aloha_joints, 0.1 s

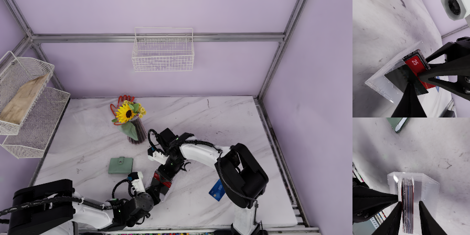R joints 41 105 71 -46 -21 -10, 232 -19 60, -14 37 -92, 77 -54 -33, 30. L joints -71 94 23 33 -34 -81, 191 8 45, 72 -45 -53, 10 -69 72, 0. Camera -115 -65 882, 63 -1 -78, -2 -100 0
[-1.244, 1.647, 0.397, 0.568, -0.587, -1.414, 0.00, 0.708, 1.838, 1.235, -0.804, -0.366, -0.181, 0.31]

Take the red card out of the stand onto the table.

[-1.249, 1.641, 0.390, 0.552, -0.571, -1.415, 0.00, 0.701, 1.825, 1.268, -0.849, -0.346, -0.180, 0.31]
